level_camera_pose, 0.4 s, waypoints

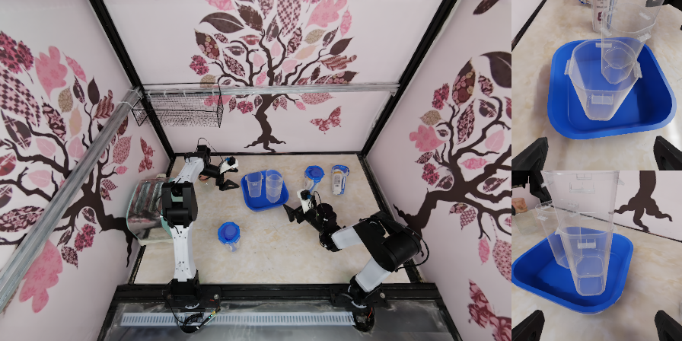R 150 800 476, -55 24 80, 83 2 56, 92. L -112 778 593, 83 55 8, 10 0 -99, 92. Camera 910, -2 77 63, 100 2 0
R537700369445524580583502556092 L472695398583555508510500401092

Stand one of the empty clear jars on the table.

R533697372440520578579500561092 L474695399589546502502499400092
